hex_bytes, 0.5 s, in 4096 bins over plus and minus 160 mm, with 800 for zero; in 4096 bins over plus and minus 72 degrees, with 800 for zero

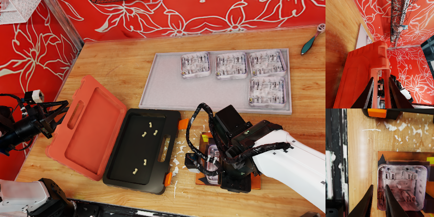R -10 654 237, -34 94 7, 17 -1 99, 27. L -423 510 434, 83 13 54, 19 -98 -5, 32. Camera 705, -21 79 58, 97 26 0

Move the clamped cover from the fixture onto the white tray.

7F17F180B8077F9803B2F800800800800800800A79
